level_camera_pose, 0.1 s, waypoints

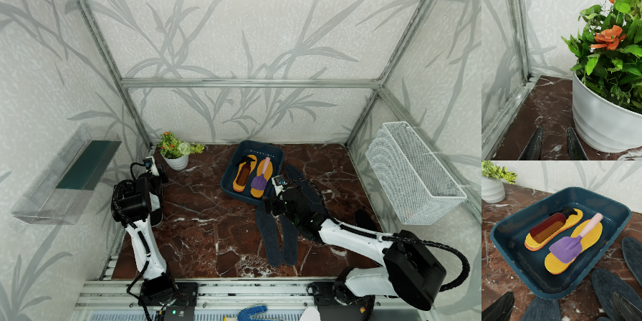R 134 740 442, -33 48 81, 92 -2 39, 93. L -404 809 637, -15 15 98, 98 -6 16, 21. Camera 889, 0 77 64, 100 0 0
R534685361467548581592498539093 L399702409485515598598494516021

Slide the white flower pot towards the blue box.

R526683364467548581593500537094 L397707413483515597598490519020
